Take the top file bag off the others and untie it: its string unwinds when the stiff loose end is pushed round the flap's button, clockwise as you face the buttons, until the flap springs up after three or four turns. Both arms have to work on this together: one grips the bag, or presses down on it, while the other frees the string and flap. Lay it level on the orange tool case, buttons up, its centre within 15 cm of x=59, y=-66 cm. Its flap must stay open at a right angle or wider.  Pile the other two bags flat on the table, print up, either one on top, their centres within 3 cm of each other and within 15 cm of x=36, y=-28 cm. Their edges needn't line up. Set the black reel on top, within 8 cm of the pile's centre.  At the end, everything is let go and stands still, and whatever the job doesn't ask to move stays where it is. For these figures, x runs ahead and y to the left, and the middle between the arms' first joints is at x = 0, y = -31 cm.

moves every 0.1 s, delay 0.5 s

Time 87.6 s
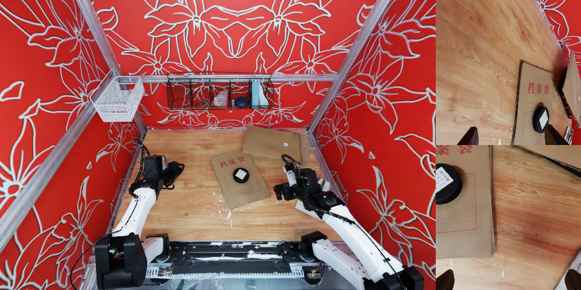C550 R576691342488578562597497523097 L454685362534564569561429536060

hold
hold
hold
hold
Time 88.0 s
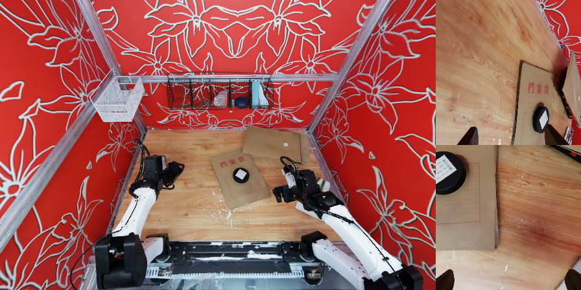C550 R576693340485580558597499526097 L454685362534564569561429536060

hold
hold
hold
hold
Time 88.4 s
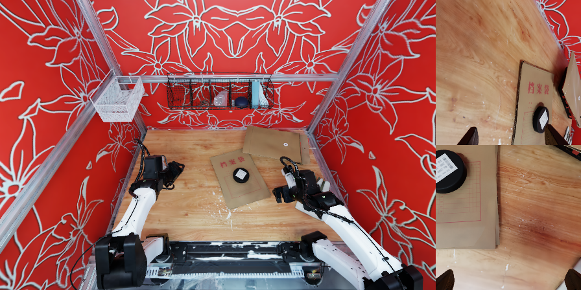C550 R576693340485580558597499526097 L454685362534564569561429536060

hold
hold
hold
hold
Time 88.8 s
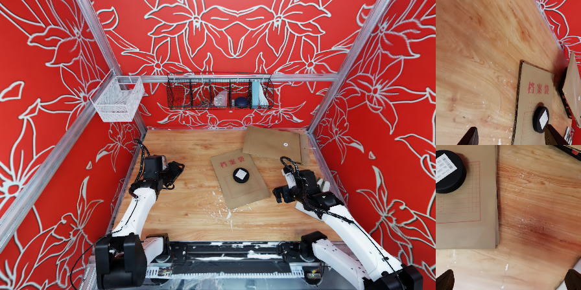C550 R576693340485580558597499526097 L454685362534564569561429536060

hold
hold
hold
hold
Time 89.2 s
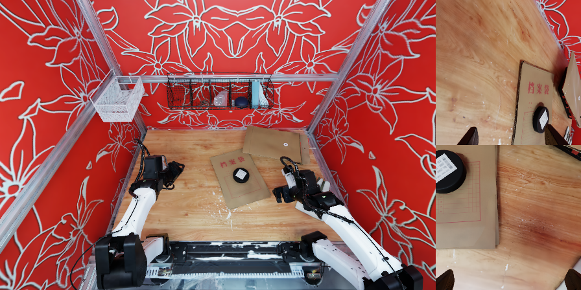C550 R576693340485580558597499526097 L454685362534564569561429536060

done
